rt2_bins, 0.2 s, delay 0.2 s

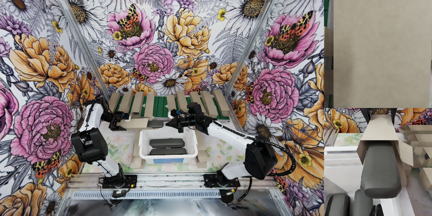R 252 10 230, 10 93 -36, 99 -9 5, 0. L 289 285 185, 10 -58 -81, -98 7 -18, 69. Camera -176 30 853, 67 2 -74, 0 -100 -3

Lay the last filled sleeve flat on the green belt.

0 129 145 124 123 130 127 255 128 125 129 128 127 126 87
